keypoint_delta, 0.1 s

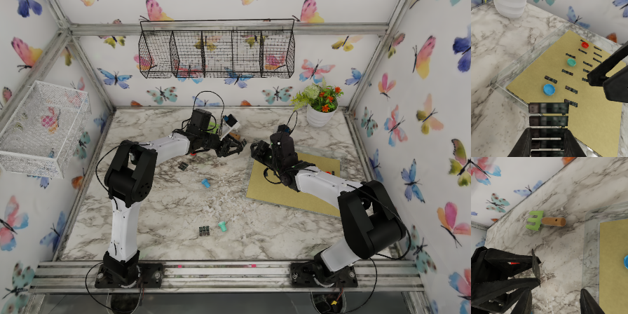R 80 730 536, -40 53 75, 76 65 -5, 43. L 9 761 571, 87 47 14, 29 -27 -92, 31. Camera 878, 0 82 57, 100 0 0

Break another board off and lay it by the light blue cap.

R482457508476491485495475521 L500500500497503510503498490
